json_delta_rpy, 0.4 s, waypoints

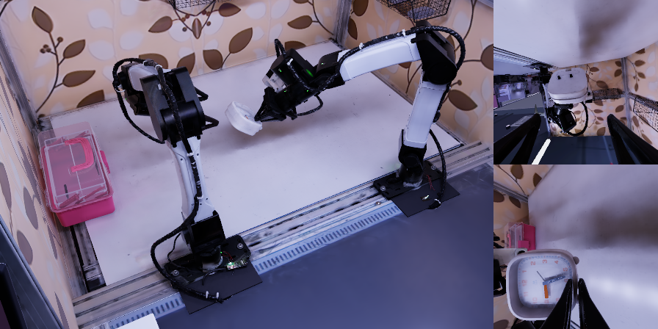R 281 18 142, 47 50 -73, -7 -80 -60, 6. L 311 158 197, -7 -93 -37, 98 -13 14, 92. Camera -621 516 950, 64 -33 -69, -45 -89 0

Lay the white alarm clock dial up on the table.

{"right": {"position": {"x": -6.0, "y": -40.6, "z": -20.7}, "rotation": {"roll": -20.3, "pitch": 1.2, "yaw": 1.3}, "grip": 0.00}, "left": {"position": {"x": -11.6, "y": 13.2, "z": -10.8}, "rotation": {"roll": 10.8, "pitch": -12.3, "yaw": -14.9}, "grip": 1.00}}
